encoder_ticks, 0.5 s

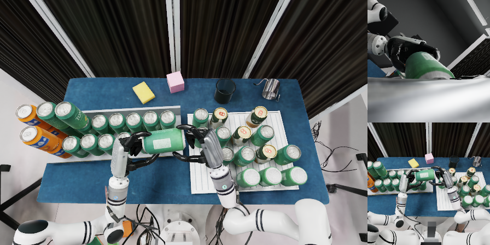R joints 36 -110 16 -85 -98 89 12, 360 4 314, 1 99 15, 66 -12 74, 82, tips -28 79 136, -35 146 143, -42 84 99, -60 84 95, -65 80 62. L joints -25 -110 -12 -87 100 100 -6, 351 78 311, 24 -96 16, 60 28 75, 61, tips 18 84 133, 32 135 144, 34 83 89, 46 79 72, 62 74 65. Camera 198 -12 861, 38 0 -93, 1 -100 0
2453,792,2225,1079,933,3065,2187,82,-28,79,136,-35,146,143,-42,84,99,-60,84,95,-65,80,62,1765,795,1917,1060,3191,3181,1979,61,18,84,133,32,135,144,34,83,89,46,79,72,62,74,65

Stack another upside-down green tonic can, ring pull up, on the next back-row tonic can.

2449,794,2225,1075,936,3063,2179,92,-28,79,136,-35,147,143,-42,84,99,-60,84,95,-65,80,62,1765,795,1919,1063,3198,3184,1975,14,18,84,133,32,135,144,34,83,89,46,79,72,62,74,65
